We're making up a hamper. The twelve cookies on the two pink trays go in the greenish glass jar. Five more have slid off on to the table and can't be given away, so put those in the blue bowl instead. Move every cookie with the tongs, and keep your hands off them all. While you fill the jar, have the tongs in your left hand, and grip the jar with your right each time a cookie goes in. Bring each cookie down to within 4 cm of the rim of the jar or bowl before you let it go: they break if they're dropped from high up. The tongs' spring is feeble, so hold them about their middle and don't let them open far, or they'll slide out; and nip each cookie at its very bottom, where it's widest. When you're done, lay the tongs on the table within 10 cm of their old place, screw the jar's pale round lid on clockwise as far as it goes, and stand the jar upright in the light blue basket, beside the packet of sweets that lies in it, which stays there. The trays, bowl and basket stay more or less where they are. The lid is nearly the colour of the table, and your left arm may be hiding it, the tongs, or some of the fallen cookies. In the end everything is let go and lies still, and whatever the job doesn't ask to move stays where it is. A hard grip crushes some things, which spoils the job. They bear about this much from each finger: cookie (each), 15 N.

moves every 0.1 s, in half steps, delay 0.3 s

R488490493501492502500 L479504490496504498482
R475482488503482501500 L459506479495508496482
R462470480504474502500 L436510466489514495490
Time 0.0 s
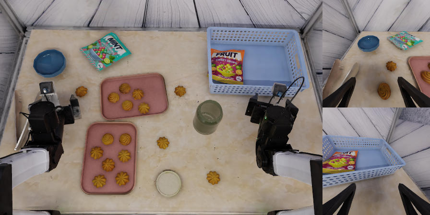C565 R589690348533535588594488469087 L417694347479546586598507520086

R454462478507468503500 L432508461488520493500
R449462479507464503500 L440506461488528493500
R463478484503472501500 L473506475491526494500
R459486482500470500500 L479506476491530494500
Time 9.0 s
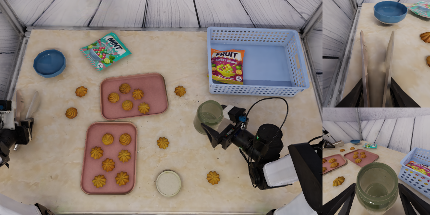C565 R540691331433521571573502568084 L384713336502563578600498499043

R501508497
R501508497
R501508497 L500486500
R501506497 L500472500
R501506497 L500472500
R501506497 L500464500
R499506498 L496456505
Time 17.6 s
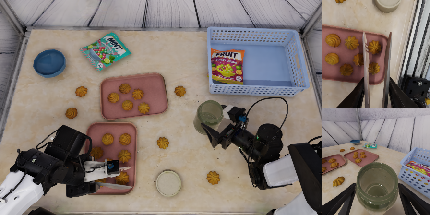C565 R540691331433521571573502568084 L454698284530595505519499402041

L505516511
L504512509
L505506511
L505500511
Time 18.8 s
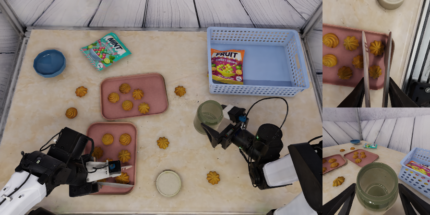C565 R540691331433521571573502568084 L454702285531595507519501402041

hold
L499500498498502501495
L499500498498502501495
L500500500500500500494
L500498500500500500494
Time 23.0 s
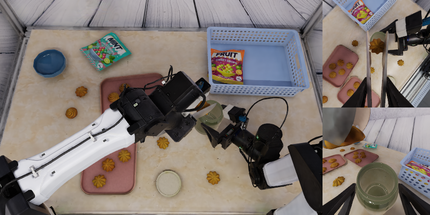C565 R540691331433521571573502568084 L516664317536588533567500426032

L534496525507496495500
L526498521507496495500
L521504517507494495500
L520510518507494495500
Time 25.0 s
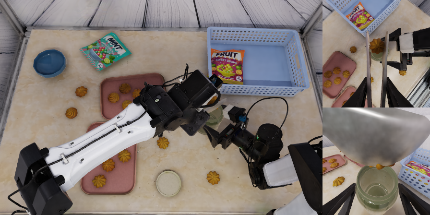C565 R540691331433521571573502568084 L525669323536586535569501428032

L511498498
L513498498
L512498499
L508490502
L505484504
L505482504
L505484504
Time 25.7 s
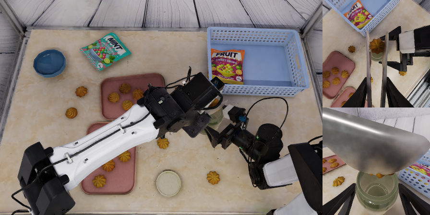C565 R540691331433521571573502568084 L526671322535587535569501427032

L504488502
hold
hold
L499504498
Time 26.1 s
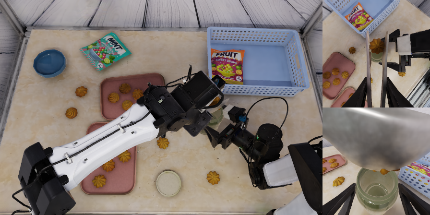C565 R540691331433521571573502568084 L526669323536586536569501428032

hold
hold
hold
hold
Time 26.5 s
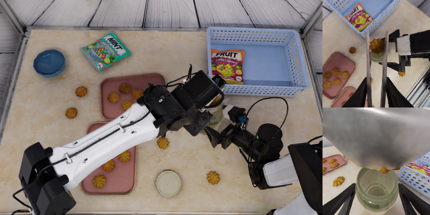C565 R540691331433521571573502568084 L526669323536586535569501428032

L500498500500500500514
L500498500500500500509
hold
hold
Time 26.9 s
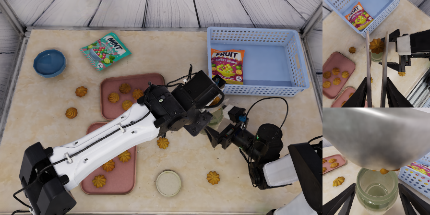C565 R540691331433521571573502568084 L526669323536586535569501428034

hold
hold
hold
L486484500
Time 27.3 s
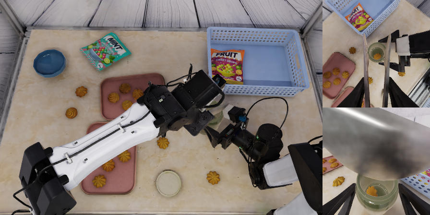C565 R540691331433521571573502568084 L526669323536586535569501428042

L473468499
L446466488
L425464476
L406464469
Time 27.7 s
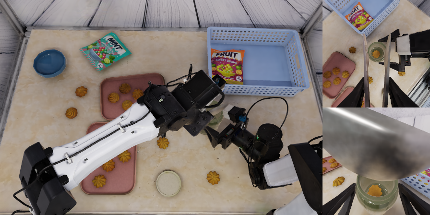C565 R540691331433521571573502568084 L526669323535587535569501428042

L406470462503502493500
L416482455503502493500
L423496451503504493500
L451496468503504493500
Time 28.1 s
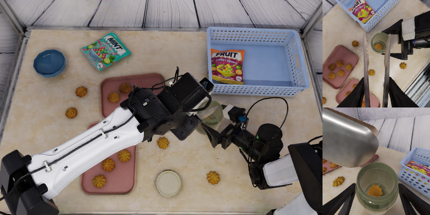C565 R540691331433521571573502568084 L516667319533588535570502428042

L454496468503502493500
L449500467504502492500
L430510454501502494500
L446502467503502493500
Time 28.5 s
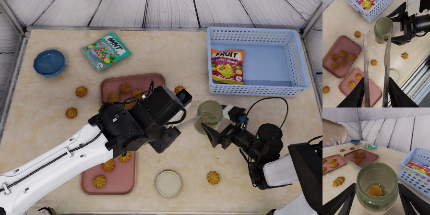C565 R540691331433521571573502568084 L504667311533588535570502428042

L450498469503498493500
L446506464499494496500
L430518451497490499500
L447512461497492499500
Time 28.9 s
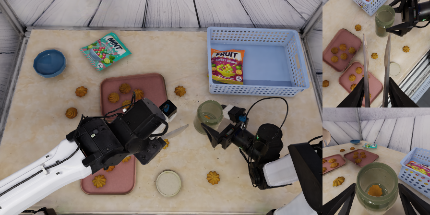C565 R540691331433521571573502568084 L495668305533588535570502428042

L444514461497490502500
L437522458495486503500
L422532447495484506500
L437524458496488505500
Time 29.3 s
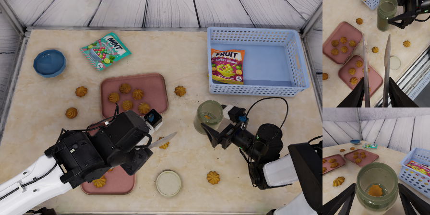C565 R540691331433521571573502568084 L488669299533587536572501431042

L439524460496486505500
L435530457495484506500
L420540446493482507500
L436530459495486506500
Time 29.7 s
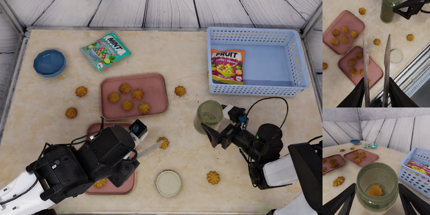C565 R540691331433521571573502568084 L479672293530588536576501435042

L435532462495486506500
L433538459493486507500
L421548448491484508500
L436536459493488507500
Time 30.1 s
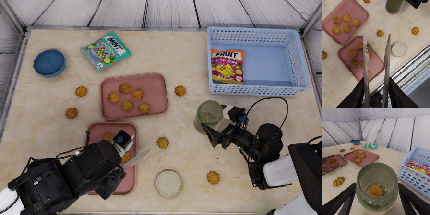C565 R540691331433521571573502568084 L471675287527589536580500439042

L437540461494486509500
L434546460494484509500
L425558454492484510500
L436546464492486510500
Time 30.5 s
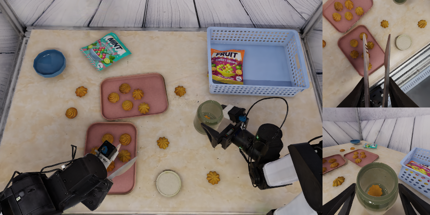C565 R540691331433521571573502568084 L462678280524590536583499445042

L444542471494486509500
L453544474494488509500
L453548474494490509500
L456542479496492508500
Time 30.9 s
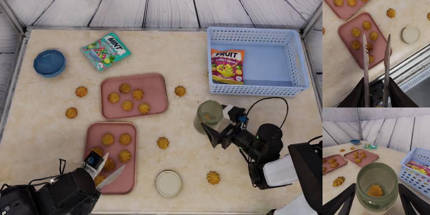C565 R540691331433521571573502568084 L455683275522591535586499450042

L463536484497492507500
L472528488497494507500
L478522493499496506500
L482518495499498506500
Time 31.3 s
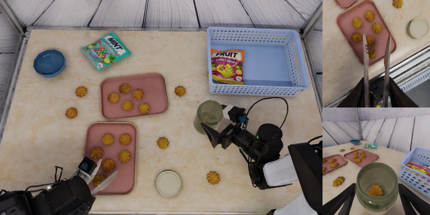C565 R540691331433521571573502568084 L450688271519592533588499453042

L483516497499498506500
L485516496499498506500
L485516496499498506500
L486514497
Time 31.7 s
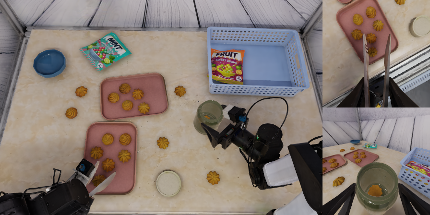C565 R540691331433521571573502568084 L449689271519593533589499454042

L490508500
L494506499
L494504499
L496504498
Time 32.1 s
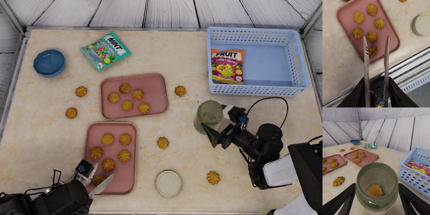C565 R540691331433521571573502568084 L448690270517593533589500454041

L496502498
L497502499
hold
hold
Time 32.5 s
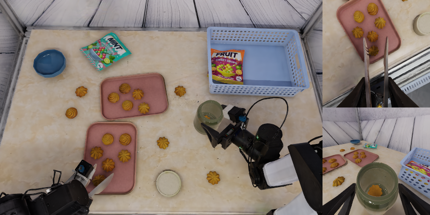C565 R540691331433521571573502568084 L447691270517593533589500455041

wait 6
L503500501499496503500
L508498502499490503500
L512494504501484502500
L519490506503480498500
L525484512507474493500
L529478514510472490500
L533476516511470488500
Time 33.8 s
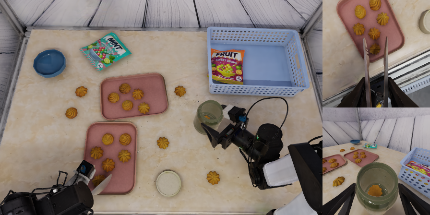C565 R540691331433521571573502568084 L447692270511594532591504458041

L536472517511470485500
L536472517513470484500
L537472516515470483500
L539474515515470483500
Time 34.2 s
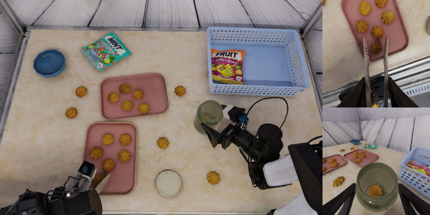C565 R540691331433521571573502568084 L448693269504594533594507467041

L538474513514470481500
L536476510514470481500
L534478508515472483500
L532482505515472483500
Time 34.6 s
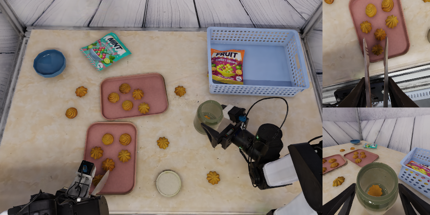C565 R540691331433521571573502568084 L449693270500593536597508478041

L530484501513472484500
L528486498515470483500
L525488497514470485500
L522490497515470487500
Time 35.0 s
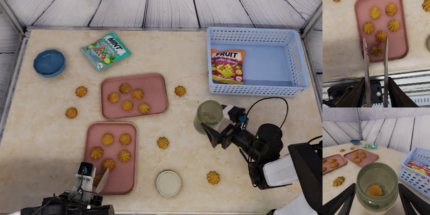C565 R540691331433521571573502568084 L451693269497592540599507489041

L519492496515470487500
L518494498513476487500
L516496499511480488500
L516498501509484489500
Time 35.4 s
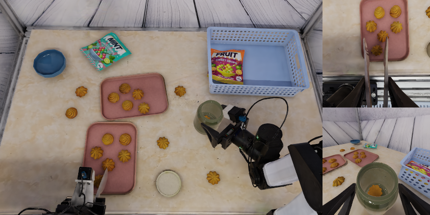C565 R540691331433521571573502568084 L453694267494590544600507501041

L514500503509490492500
L514498503507494493500
L511496502507498493500
L509494503505500494500
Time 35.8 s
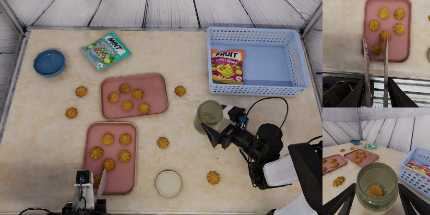C565 R540691331433521571573502568084 L454695267491589546599504510041

L508494504507500495500
L508494504505500497500
L508494504505500497500
L507494503
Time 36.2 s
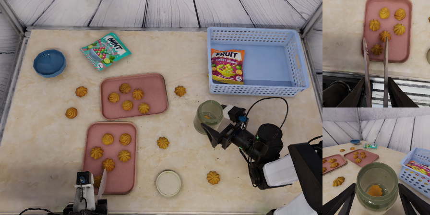C565 R540691331433521571573502568084 L454696266491588546599504512041

L506496501
L506496501
L504498499
L503498501
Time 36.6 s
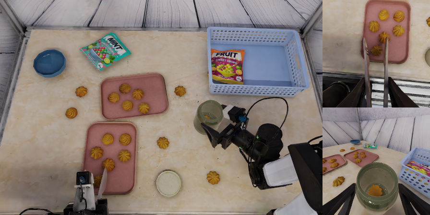C565 R540691331433521571573502568084 L455696267492587548599503512041

L503498501
hold
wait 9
L500508500
L499516503
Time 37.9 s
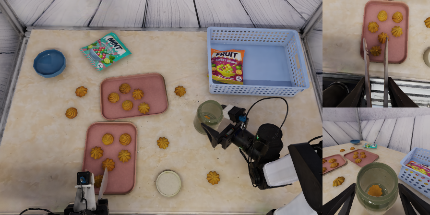C565 R540691331433521571573502568084 L455695267493587548599502512041

L498522504499500503500
L492524506
L487528506500498507500
L486528505
L488530503
L488528503
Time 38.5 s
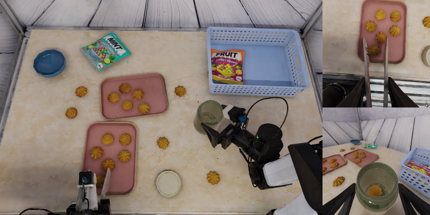C565 R540691331433521571573502568084 L457697267494587548599500511041

L489522502
L488516503
L487512502
L485512503
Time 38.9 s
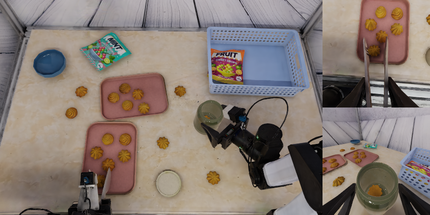C565 R540691331433521571573502568084 L457699267493587548599501511041

L485512503
L487510502
L491506501
L497504499
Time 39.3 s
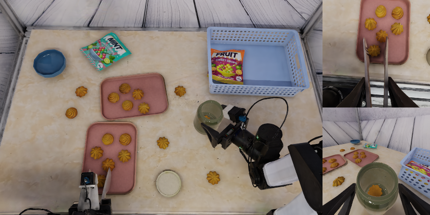C565 R540691331433521571573502568084 L456700267493587548599502511041

hold
hold
hold
hold
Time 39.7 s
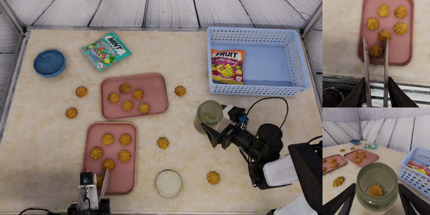C565 R540691331433521571573502568084 L455701268491587548599503512041

L500500500500500500495
L500500500500500500495
L500500500500500500494
L498500501500500500494
L500500500500500500494
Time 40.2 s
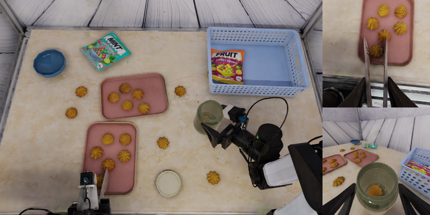C565 R540691331433521571573502568084 L455701268491587548599503512038

L500500500500500500495
L498500501500500500495
L498500501500500500507
hold
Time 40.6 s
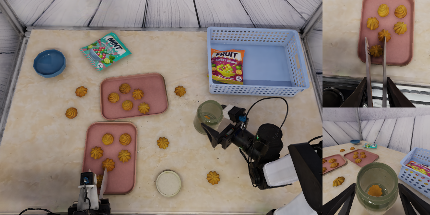C565 R540691331433521571573502568084 L455701268491587548599503512035

hold
hold
L500476500
L500452500
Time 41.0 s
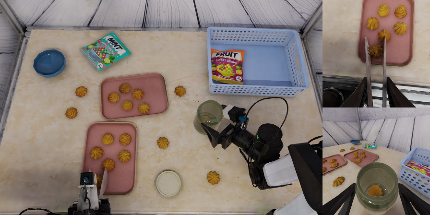C565 R540691331433521571573503568084 L455701268491587548599503512035

L521418513500512500500
L542392527502524499500
L560394541503540501500
L567406551505552507500
L569426555506558508500
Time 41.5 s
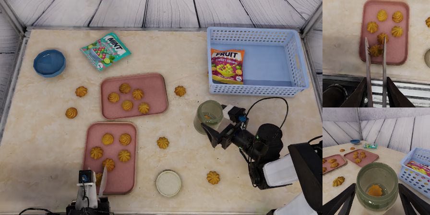C565 R540691331433521571573503568084 L457695269493587548599501511035

L578436553506560505500
L576450540506554501500
L582452538502552496500
L591452542500552493500
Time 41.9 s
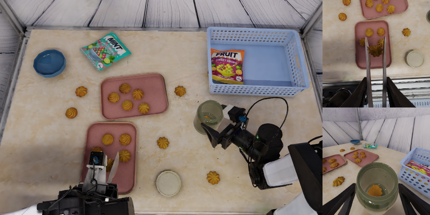C565 R540691331433521571573503568084 L464681277500587549600503494035

L588452540500546490500
L594450542501550487500
L598450544503552486500
L594450542503546483500
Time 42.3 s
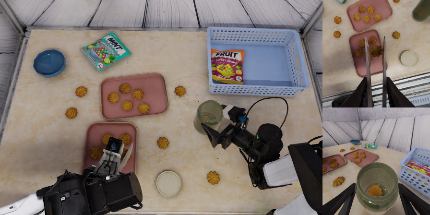C565 R540691331433521571573503568084 L470677284505587549596509475035

L600448548503548483500
L604446550504550481500
L602448549504546481500
L606448549505544479500
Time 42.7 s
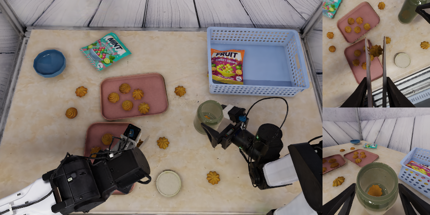C565 R540691331433521571573503568084 L478673291513588546590509457035

L610446548505540479500
L618442555505536479500
L622442555507528478500
L623446552507520478500
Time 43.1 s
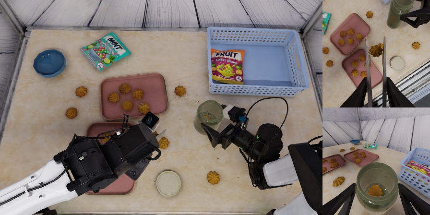C565 R540691331433521571573503568084 L486671298520589542582508444035

L620450549505514479500
L595456532506510481500
L592460532505508482500
L595464529503508483500
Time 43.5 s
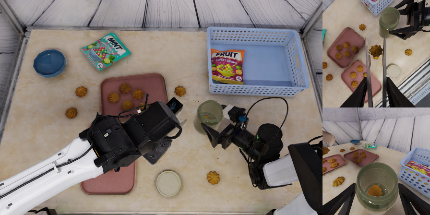C565 R540691331433521571573503568084 L500667307525588539576507435035

L608464540503508483500
L592470529503508483500
L578480519503508486500
L571484512503508486500
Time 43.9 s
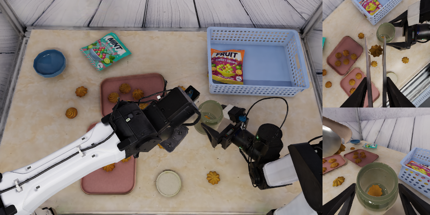C565 R540691331433521571573503568084 L510664314527588540575507435035

L575484514503508486500
L574486512503508486500
L567484510503506486500
L559480505503506483500
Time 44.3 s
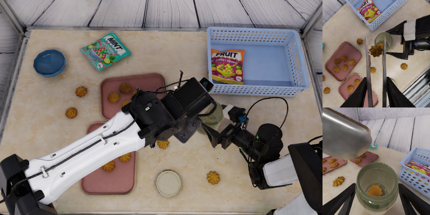C565 R540691331433521571573503568084 L517665318527588540575507435035

L553482503503506483500
L550486502503506483500
L553490503503506483500
L556492503503506483500
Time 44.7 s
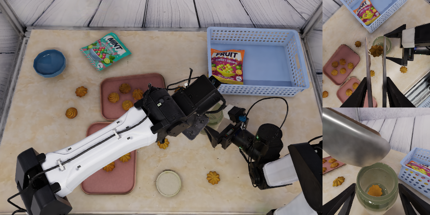C565 R540691331433521571573503568084 L521666320526588539575507434035

L556490503505506482500
L553486503505506482500
L552480501506506481500
L549480501505506482500
